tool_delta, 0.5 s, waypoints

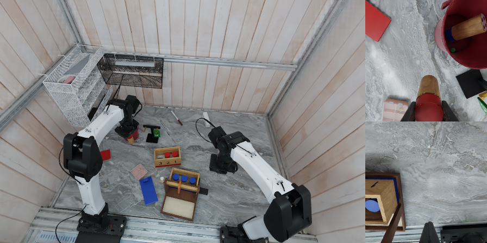R 173 725 317, 0 100 1, 98 1 -22, 0. L -268 733 518, -16 98 13, 55 -2 84, 29. Camera 880, 1 77 64, 100 -2 0

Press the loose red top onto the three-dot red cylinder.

R501500500500500500500 L498491485501498501490
